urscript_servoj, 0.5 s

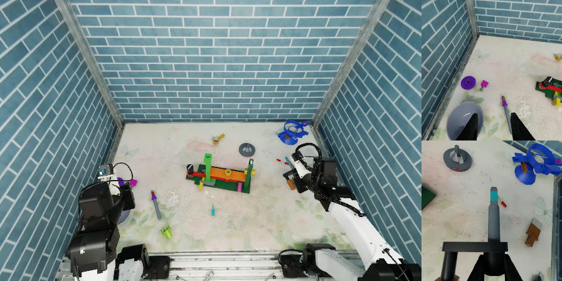R joints -1 59 38 -24 -2 -26, 307 -305 157, 71 3 -70, 31 -91 28, 22. L joints 10 29 54 -57 -1 -1, 187 341 294, 84 17 -52, 20 -98 1, 38. Camera -126 62 903, 64 -1 -77, -1 -100 1
servoj([-0.0193, 1.0306, 0.6715, -0.4207, -0.0330, -0.4521]) # right
rq_move(196) # right
servoj([0.1732, 0.5009, 0.9482, -0.9911, -0.0201, -0.0234]) # left
rq_move(153) # left

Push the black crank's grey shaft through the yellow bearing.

servoj([-0.2736, 1.1974, 0.5347, 0.1390, -0.6941, -1.2673]) # right
rq_move(234) # right
